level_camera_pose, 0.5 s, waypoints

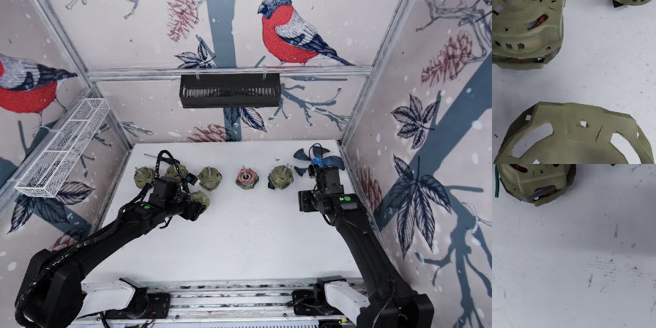R 216 694 414, -6 82 57, 100 0 10, 64. L -201 745 434, 37 73 57, 85 -3 -53, 80. Camera 880, -1 77 64, 100 1 0
R554673354494582557600500510064 L450686358537573557585497447080

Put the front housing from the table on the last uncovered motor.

L477672374544568559581498442069
